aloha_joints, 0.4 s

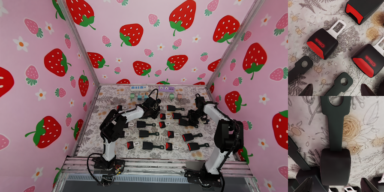R joints 4 111 81 -58 -16 101, 360 -232 60, 2 28 -96, -99 12 1, 65. L joints -33 111 74 -17 3 5, 404 36 67, 46 -36 -81, -62 -79 0, 65. Camera -108 49 903, 62 9 -78, 13 -99 -1
[-0.577, 1.940, 1.293, -0.301, 0.051, 0.080, 0.68, 0.077, 1.929, 1.412, -1.015, -0.281, 1.769, 0.68]

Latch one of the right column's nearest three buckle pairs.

[-0.634, 1.827, 1.132, -0.178, 0.246, 0.283, 0.74, 0.077, 1.929, 1.412, -1.015, -0.281, 1.769, 0.69]
